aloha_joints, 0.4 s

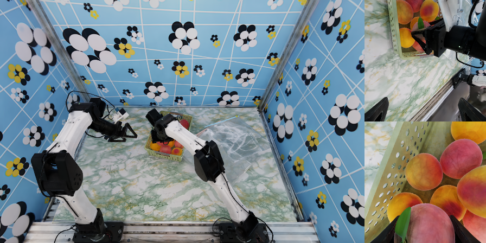R joints 42 143 136 -63 6 30, 427 66 87, 31 15 -94, 21 -97 -8, 62. L joints 1 103 97 -80 43 11, 344 200 221, 5 -67 -74, -21 -73 65, 92. Camera -118 -50 904, 63 1 -77, 1 -100 0
[0.020, 1.794, 1.691, -1.400, 0.743, 0.186, 1.00, 0.741, 2.502, 2.370, -1.094, 0.109, 0.522, 0.67]

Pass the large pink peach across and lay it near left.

[0.020, 1.794, 1.691, -1.400, 0.743, 0.186, 1.00, 0.750, 2.372, 2.224, -0.848, 0.025, 0.436, 0.62]
